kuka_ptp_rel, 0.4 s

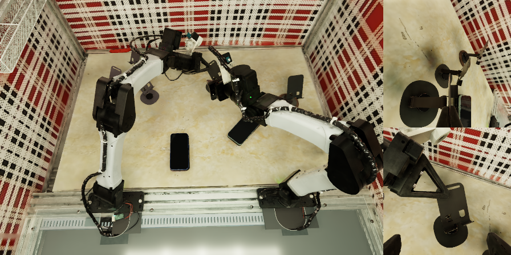R joints 35 82 53 4 14 0, 387 -84 210, 86 30 -41, 38 -92 10, 90. L joints -25 128 109 -23 45 -22, 475 -45 172, 17 -87 -47, -48 -49 73, 2. Camera -143 24 829, 47 0 -88, -2 -100 -2

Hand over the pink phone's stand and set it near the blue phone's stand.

R: PTP_REL {A1 -8.60, A2 -0.48, A3 2.75, A4 -3.56, A5 -1.84, A6 -0.59}
R: GRIP(90.2)
L: PTP_REL {A1 -1.93, A2 3.48, A3 -2.71, A4 8.42, A5 -6.32, A6 -4.82}
L: GRIP(0.0)
